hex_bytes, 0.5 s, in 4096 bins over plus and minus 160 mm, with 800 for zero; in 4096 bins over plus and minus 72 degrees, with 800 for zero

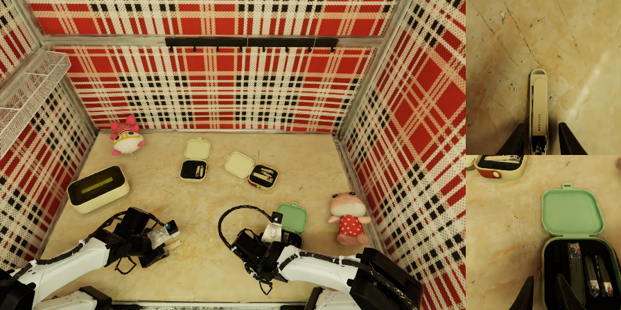R 132 825 340, 25 68 69, 94 -1 -33, 22. L -222 861 314, 41 88 23, 51 -2 -86, 32. Camera 883, 1 76 64, 100 -1 0

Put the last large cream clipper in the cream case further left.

800800800800800800C0D7F97F88078057FD801A2A
